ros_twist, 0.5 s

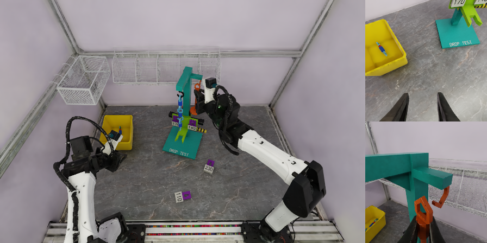R 455 -16 391, 89 46 1, 46 -89 -1, 15. L 267 315 204, 64 -31 -71, -45 -90 -1, 40. Camera -102 56 877, 63 -1 -77, -1 -100 1

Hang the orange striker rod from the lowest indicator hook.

right_twist: {linear: {x: -0.014, y: 0.008, z: -0.001}, angular: {x: 0.00, y: 0.00, z: 0.02}}
right_gripper: {position: 0.000}
left_twist: {linear: {x: 0.000, y: 0.000, z: 0.000}, angular: {x: 0.00, y: 0.00, z: 0.00}}
left_gripper: {position: 0.040}
